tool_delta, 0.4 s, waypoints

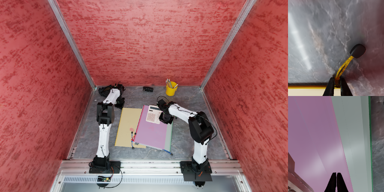R 181 886 424, 5 100 2, 88 -4 -47, 0. L -203 905 579, 0 100 -3, 12 3 99, 8. Camera 921, 1 78 62, 100 -1 0

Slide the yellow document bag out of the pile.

R494513510494497500500 L525489499499500501492
